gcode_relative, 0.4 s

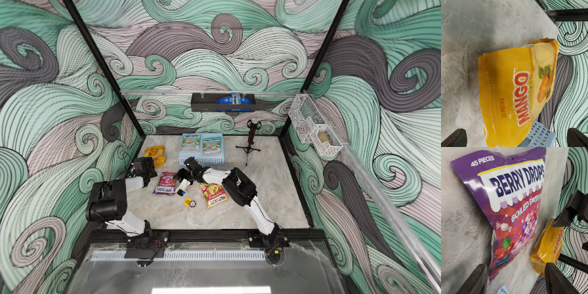R 311 201 65, 8 81 -58, 6 58 81, 49. L 409 389 80, 79 22 -57, 54 16 82, 82. Camera -118 -49 894, 64 -1 -77, -1 -100 1

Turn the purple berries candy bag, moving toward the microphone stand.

T1 G91 G1 X0.0 Y0.0 Z0.0 A0.0 B0.0 C0.0 S48.3
T2 G91 G1 X0.2 Y-0.6 Z0.0 A0.0 B0.1 C0.2 S82.5
